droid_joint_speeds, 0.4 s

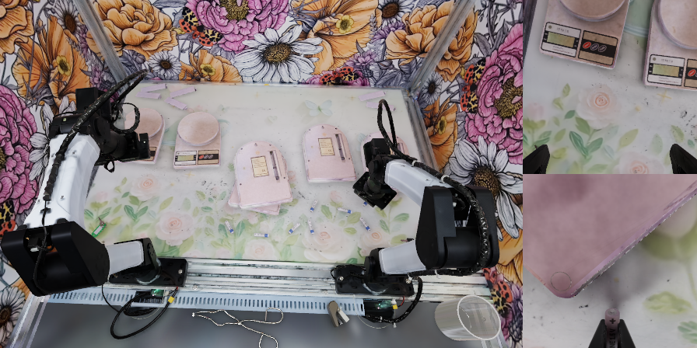R joints 2 82 39 -40 9 45, 236 -322 32, 14 -16 -98, -69 -72 2, 9. L joints 12 69 64 -60 0 1, 266 362 194, 40 8 -91, 21 -98 0, 92. Camera -167 -12 842, 51 2 -86, 4 -100 0

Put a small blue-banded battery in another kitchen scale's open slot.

[-0.20, -0.27, 0.30, -0.19, -0.07, -0.77, 1.00, 0.00, 0.00, 0.00, 0.00, 0.00, 0.00, 0.00]
